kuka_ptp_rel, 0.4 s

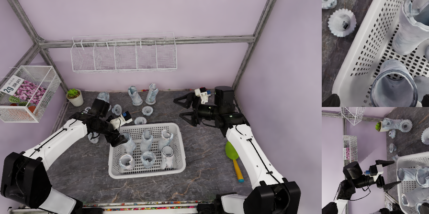R joints 6 74 67 -23 -55 58, 333 -135 324, 42 86 -29, -3 -31 -95, 88. L joints -19 89 69 -45 18 39, 328 137 151, 27 -42 -87, -87 -48 -3, 88. Camera -116 -50 876, 64 -1 -77, -3 -100 -1

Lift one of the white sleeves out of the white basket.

R: GRIP(88.8)
L: PTP_REL {A1 0.06, A2 -1.10, A3 -1.36, A4 -0.10, A5 0.32, A6 0.03}
L: GRIP(88.7)
